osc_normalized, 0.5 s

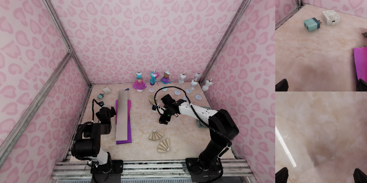R 311 -90 64, 18 25 -95, 91 -41 6, 90. L 385 358 74, 84 26 -47, 34 -94 8, 93. Camera -105 90 878, 64 1 -77, -2 -100 -2

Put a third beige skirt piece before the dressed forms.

[-0.345, 0.147, 0.006, -0.061, 0.058, 0.525, -0.93, 0.000, 0.000, 0.000, 0.000, 0.000, 0.000, -1.00]
